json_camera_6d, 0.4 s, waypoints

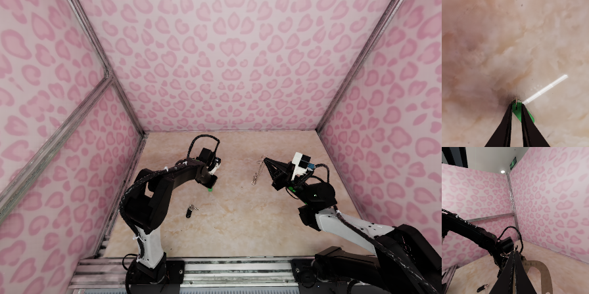R 167 52 605, -75 -65 11, 55 -51 66, 2. L -56 181 866, 20 44 88, 83 40 -39, 14. Camera 800, -1 -64 -77
{"right": {"position": [0.167, 0.052, 0.605], "rotation": [0.372, -0.559, -0.741, 0.545, -0.515, 0.662], "gripper": 0.002}, "left": {"position": [-0.056, 0.181, 0.866], "rotation": [0.520, -0.806, 0.281, 0.830, 0.400, -0.389], "gripper": 0.014}}

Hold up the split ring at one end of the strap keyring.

{"right": {"position": [0.167, 0.052, 0.605], "rotation": [0.371, -0.559, -0.742, 0.545, -0.516, 0.661], "gripper": 0.000}, "left": {"position": [-0.055, 0.177, 0.862], "rotation": [0.522, -0.817, 0.247, 0.820, 0.401, -0.408], "gripper": 0.014}}
